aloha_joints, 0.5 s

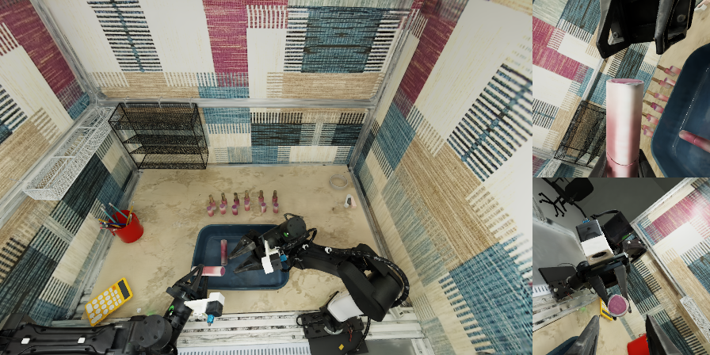R joints 35 82 33 73 -82 -28, 138 -11 275, -45 89 7, 58 23 78, 43. L joints -95 38 16 21 -65 65, 140 86 241, 87 -49 -2, -22 -35 -91, 24. Camera -116 -48 911, 65 -10 -75, -14 -99 2
[-1.651, 0.671, 0.282, 0.364, -1.135, 1.133, 0.26, 0.610, 1.425, 0.577, 1.276, -1.431, -0.491, 0.46]

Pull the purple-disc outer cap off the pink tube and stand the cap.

[-1.652, 0.671, 0.283, 0.364, -1.135, 1.127, 0.00, 0.689, 1.390, 0.589, 1.055, -1.342, -0.669, 0.47]
